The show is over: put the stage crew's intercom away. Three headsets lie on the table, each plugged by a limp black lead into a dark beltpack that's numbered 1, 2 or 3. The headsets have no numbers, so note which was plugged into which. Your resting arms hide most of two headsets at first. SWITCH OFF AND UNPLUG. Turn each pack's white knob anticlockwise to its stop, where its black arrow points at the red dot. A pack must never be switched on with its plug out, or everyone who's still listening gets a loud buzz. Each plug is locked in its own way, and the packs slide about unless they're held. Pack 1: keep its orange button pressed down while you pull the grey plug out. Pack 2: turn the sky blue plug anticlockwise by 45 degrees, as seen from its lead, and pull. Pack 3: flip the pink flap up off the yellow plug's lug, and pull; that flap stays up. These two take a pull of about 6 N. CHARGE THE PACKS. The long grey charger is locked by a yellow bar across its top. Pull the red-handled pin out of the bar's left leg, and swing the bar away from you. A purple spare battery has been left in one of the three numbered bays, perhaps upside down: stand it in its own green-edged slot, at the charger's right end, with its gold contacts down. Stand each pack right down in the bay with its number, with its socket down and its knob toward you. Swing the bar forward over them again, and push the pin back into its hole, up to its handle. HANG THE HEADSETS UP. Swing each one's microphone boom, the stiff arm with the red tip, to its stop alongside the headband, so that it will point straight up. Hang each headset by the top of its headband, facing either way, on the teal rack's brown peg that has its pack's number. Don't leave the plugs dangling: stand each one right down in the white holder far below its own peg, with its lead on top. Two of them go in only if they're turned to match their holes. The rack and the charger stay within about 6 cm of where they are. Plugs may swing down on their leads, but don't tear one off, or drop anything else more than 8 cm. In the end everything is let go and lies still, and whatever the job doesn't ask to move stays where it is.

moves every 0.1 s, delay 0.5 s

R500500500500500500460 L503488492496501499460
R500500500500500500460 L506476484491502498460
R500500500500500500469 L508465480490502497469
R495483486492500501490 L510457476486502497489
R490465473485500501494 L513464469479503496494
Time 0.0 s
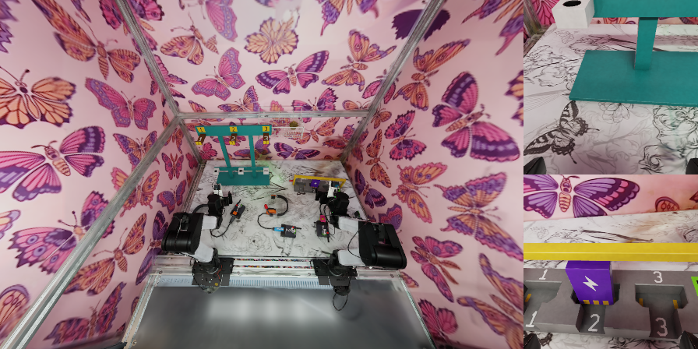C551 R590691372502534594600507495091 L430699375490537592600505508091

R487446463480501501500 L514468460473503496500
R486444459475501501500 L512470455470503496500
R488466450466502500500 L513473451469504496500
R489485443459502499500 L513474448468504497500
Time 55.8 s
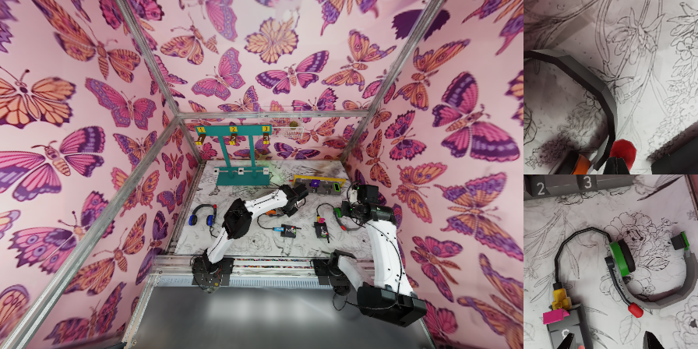C551 R600670329516588545596497471043 L530701344507598519556512418000

R502492500498498502500 L503523494498500503500
R500495500498498502500 L503522494498500504500
R499497499499497502500 L502521494498500504500
R497499500499497502500 L502521494498500504500
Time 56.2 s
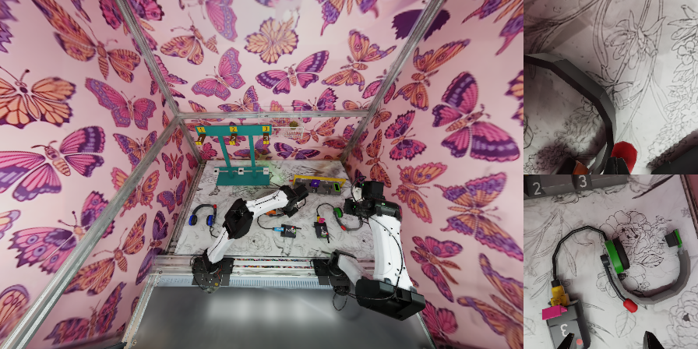C551 R602668329515589542595498470043 L531703344507598519556512418000

R498499500500497502500 L502519495498500504500
R497499501500497502500 L501518495498500503500
R497498501500497502500 L501515495498500503500
R498499501 L500508497
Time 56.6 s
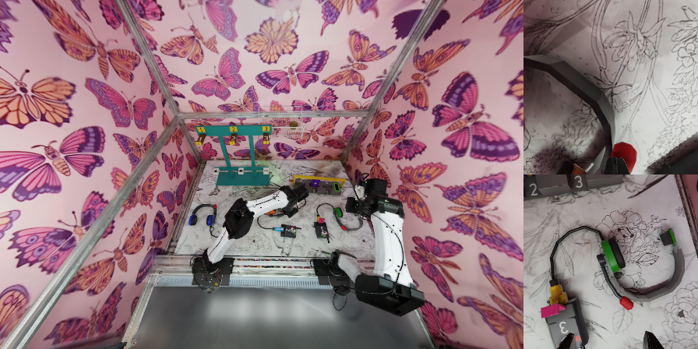C551 R603666329515590540595498469043 L531704344507598519556512418000

L500503499
hold
hold
hold
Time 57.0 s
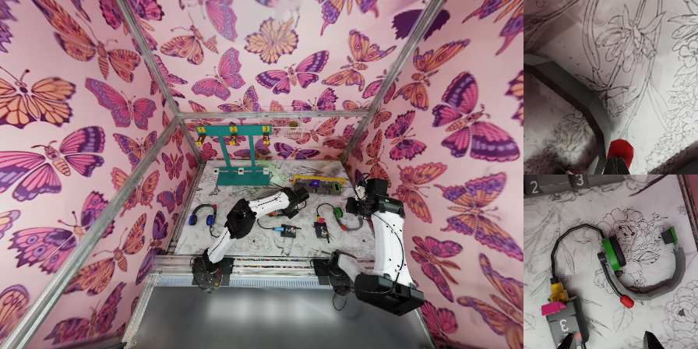C551 R603666329513591540596499471043 L532708342505598517555512417000

hold
hold
L499481500500502501530
L498463500501504501530
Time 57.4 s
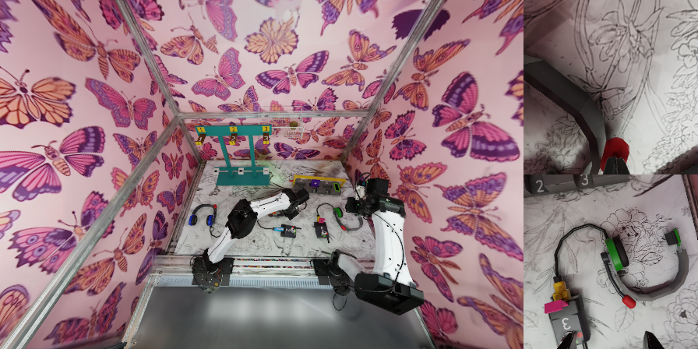C551 R602666329512591540596500472043 L532709342504598517555512418000

L499460500501511502520
L497466499501517503500
L494480497502533508500
L493489497502548511500
L496491498503559512500
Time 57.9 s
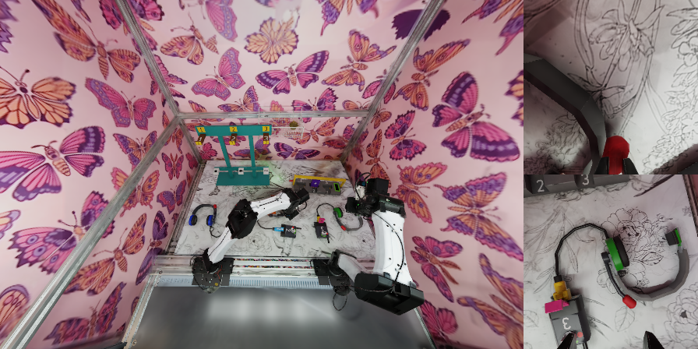C551 R602666329512591540596500472043 L532704343504598517554512417028

L498491500504565512500
L500491501505568511500
L500491501505570511500
L504488487502554506500
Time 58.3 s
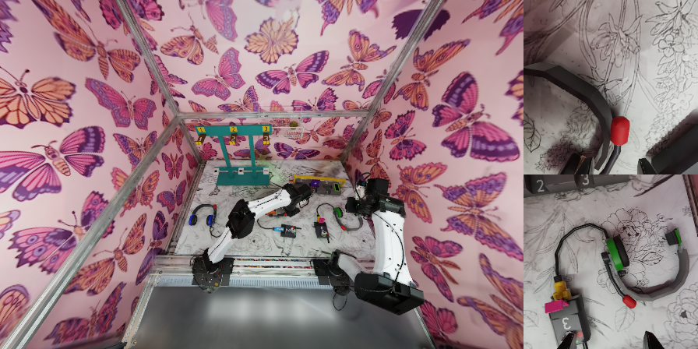C551 R602666329512591540596500472043 L532700342503599516534514407028

L507485472500539501500
L508484467498524498500
L510478461497518495500
L512471463497513492500
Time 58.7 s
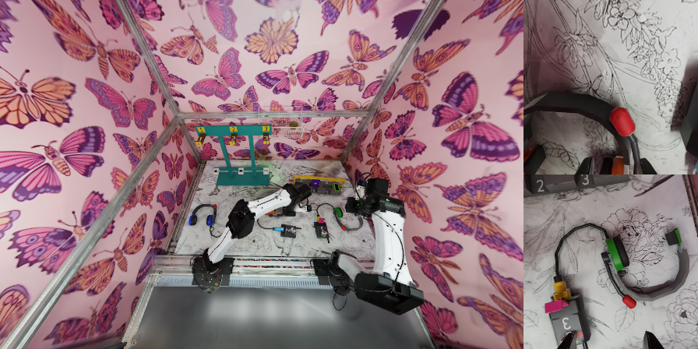C551 R602666329512591540596500472043 L532700342502599516472516405028

L510471465497511491500
L507474475497508492500
L506478479497506493500
L505480482497505493500
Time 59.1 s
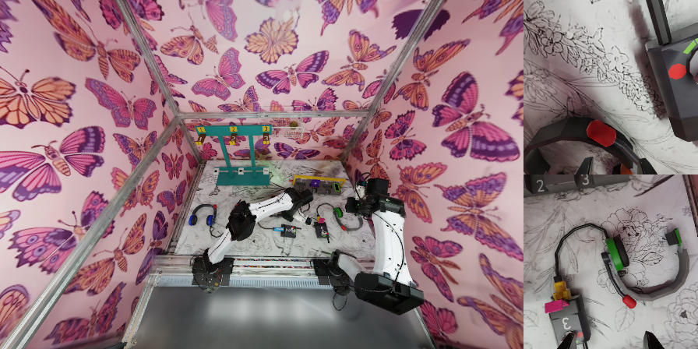C551 R602666329512591540596500472043 L533701333501599513443511419028

L504480482497505494500
L505479481498505493500
L505478483498505493500
L503478485498504493500
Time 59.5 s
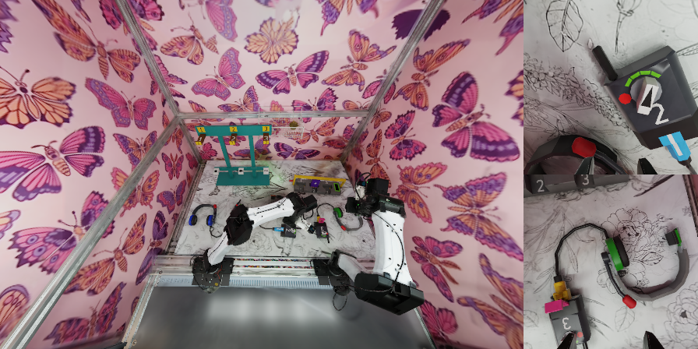C551 R602666329512591540596500472043 L535698325506599510437511423028

L503478486498504493500
L503480486498504494500
L504480486498504494500
L503481489499503494500
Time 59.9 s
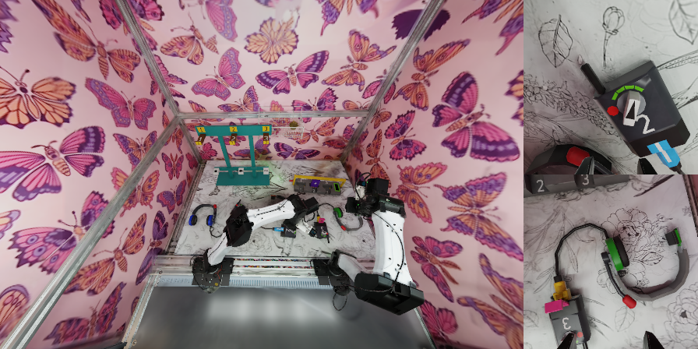C551 R602666329512591540596500472043 L536697320507600507434510425028

L502481492499502494500
L501481495499502494500
L501481495499502494500
L501481495499502495500
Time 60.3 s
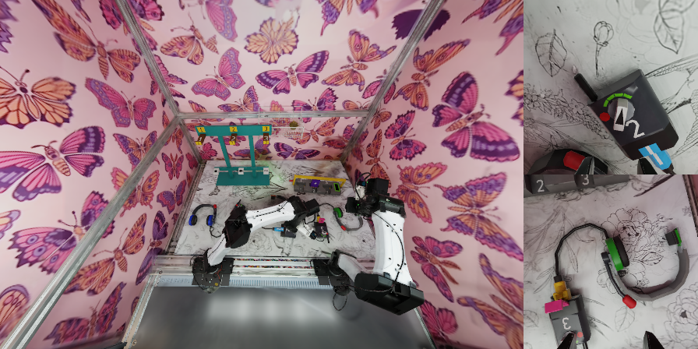C551 R602666329512591540596500472043 L537696317508600506433510426028

L501481496500502495500
L501483497500501495500
L500489497500501497500
L500497498
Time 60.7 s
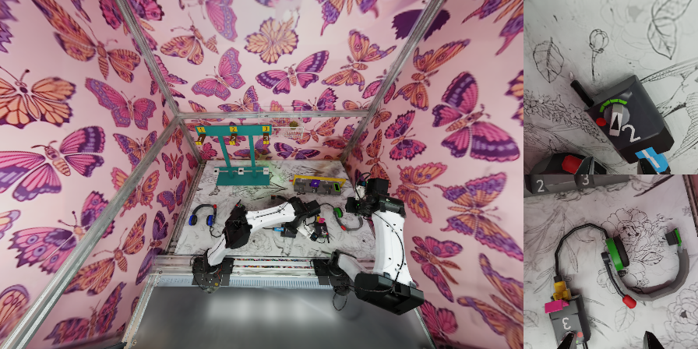C551 R602666329512591540596500472043 L537696317508600505433509427028

L500503499
L499505499
L499505499
L500505500
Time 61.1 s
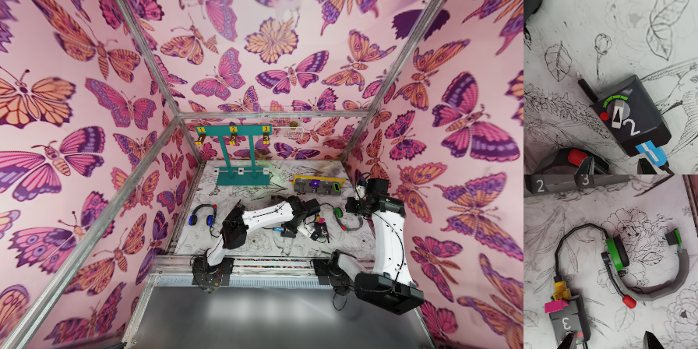C551 R602666329512591540596500472043 L537691316514599505433513427028

L501503501
L501502501
L501502501
L501502501
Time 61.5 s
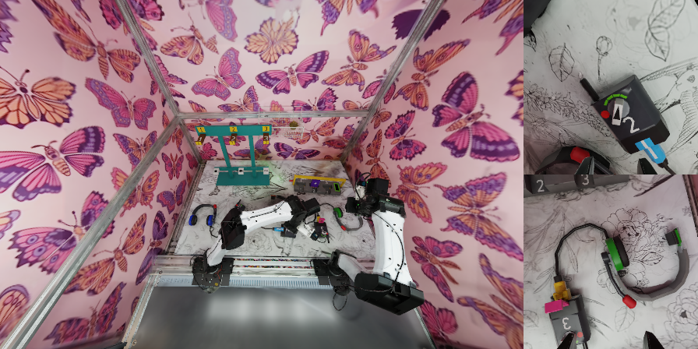C551 R602666329512591540596500472043 L537691315513599505432513428028

L501502501
L501502501
L501516503498503504500
L501526504497505508500
L500532505497507510500
L498528504497507509500
L496515502498505506500
L497508502499503503500
L497507502
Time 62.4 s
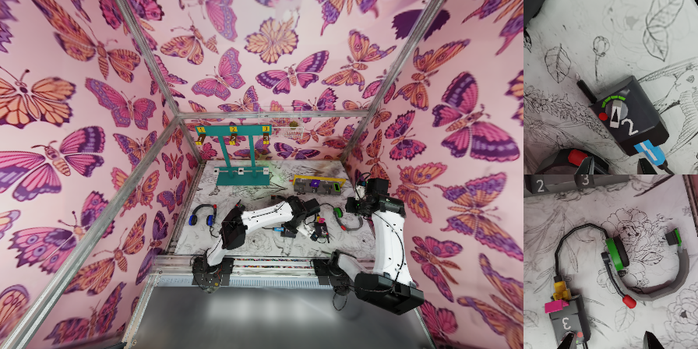C551 R602666329512591540596500472043 L538694316511599504430510429028

L498509502499501502500
L497512502
L496515502499501503500
L497514502
